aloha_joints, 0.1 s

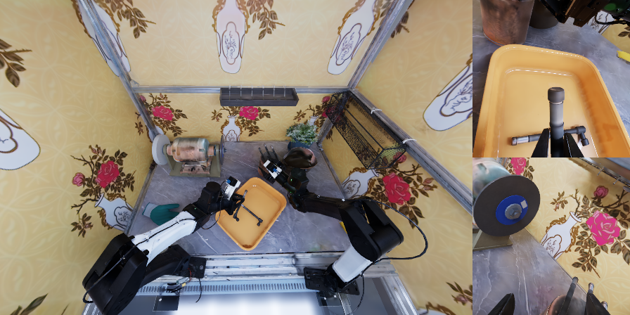R joints 28 104 48 53 -15 -32, 427 -32 198, 73 68 -5, 60 -61 52, 59. L joints -29 68 27 11 26 -10, 260 73 135, 46 -76 -46, -67 -63 38, 10. Camera -45 74 796, 64 5 -77, 8 -100 0
[-0.503, 1.195, 0.470, 0.198, 0.456, -0.172, 0.12, 0.486, 1.816, 0.839, 0.929, -0.268, -0.556, 0.67]

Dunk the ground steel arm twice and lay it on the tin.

[-0.504, 1.194, 0.411, 0.444, 0.284, -0.415, 0.00, 0.471, 1.861, 0.846, 0.945, -0.366, -0.663, 0.67]
